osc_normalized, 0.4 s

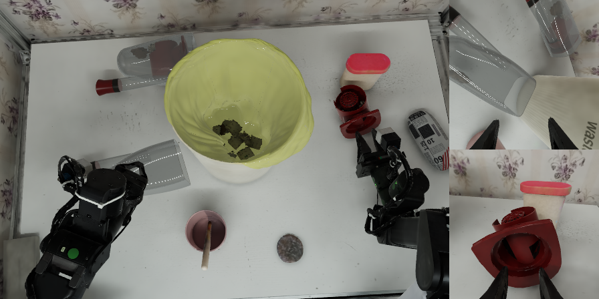R 438 -310 68, 95 22 -23, 23 -97 2, 33. L 314 209 204, 65 -10 -75, 64 -46 62, 50. Camera 152 -1 1013, 26 3 -97, 0 -100 -3

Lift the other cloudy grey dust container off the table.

[0.000, 0.000, 0.000, 0.000, 0.000, 0.000, 0.32, 0.264, 0.130, -0.037, -0.123, -0.058, 0.104, -0.04]
